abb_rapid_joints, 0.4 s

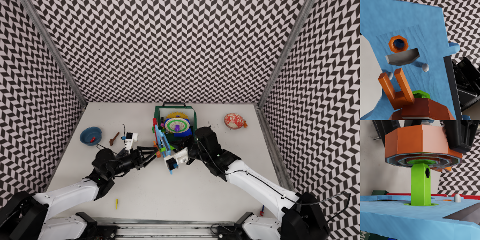R joints 36 72 49 -5 -19 -84, 286 -27 225, 48 76 -45, 46 21 86, 20. L joints -29 71 22 50 37 -75, 257 47 225, 41 -91 0, -23 -10 97, 48. Camera -109 -52 870, 64 0 -77, 0 -100 0
T_ROB_R: MoveAbsJ [36.1,71.8,49.2,-4.6,-19.1,-84.0], vmax, fine, tool0;
T_ROB_R: g_MoveTo 19.8;
T_ROB_L: MoveAbsJ [-29.2,70.8,21.8,49.7,36.7,-75.2], vmax, fine, tool0;
T_ROB_L: g_MoveTo 48.3;

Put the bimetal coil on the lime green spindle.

T_ROB_R: g_MoveTo 0.0;
T_ROB_L: MoveAbsJ [-29.6,71.2,22.1,49.5,36.2,-75.0], vmax, fine, tool0;
T_ROB_L: g_MoveTo 6.0;
